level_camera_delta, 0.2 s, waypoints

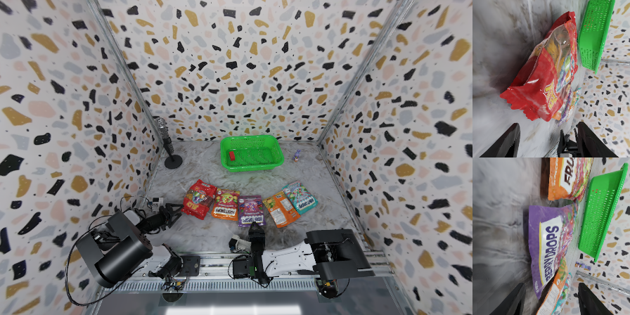R 96 743 193, -2 47 88, -5 -88 47, 51. L -257 720 265, 65 47 59, 34 -88 33, 59. Camera 791, 1 77 64, 100 -2 0

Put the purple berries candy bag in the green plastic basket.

R497515502499499504499 L501500499500500500501
